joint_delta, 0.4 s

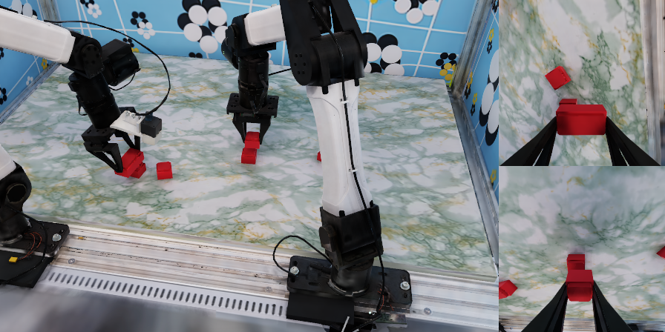R joints 35 115 88 -63 0 31, 311 -90 64, 0 0 -100, 5 -100 0, 30. L joints -28 81 48 -49 14 73, 198 152 65, -2 -27 -96, -98 19 -4, 62. Camera -537 -229 687, 76 13 -63, 17 -98 0

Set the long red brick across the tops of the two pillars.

R503504500506499503470 L502502497494512501459
